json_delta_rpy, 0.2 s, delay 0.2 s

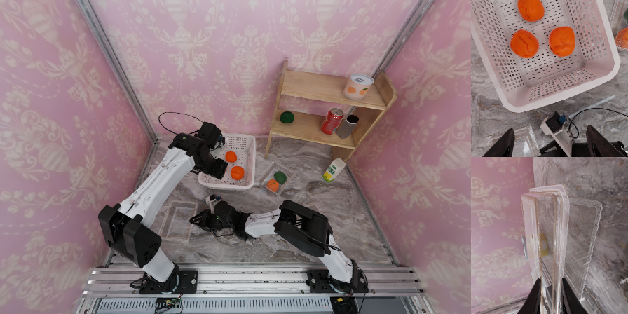R 203 239 60, 12 93 -35, -4 -35 -94, 21. L 345 149 230, 32 -15 -93, -42 -91 0, 74. Camera -53 66 798, 63 0 -77, 0 -100 0

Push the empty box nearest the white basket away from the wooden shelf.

{"right": {"position": {"x": 1.1, "y": 5.8, "z": 0.0}, "grip": 0.16}}
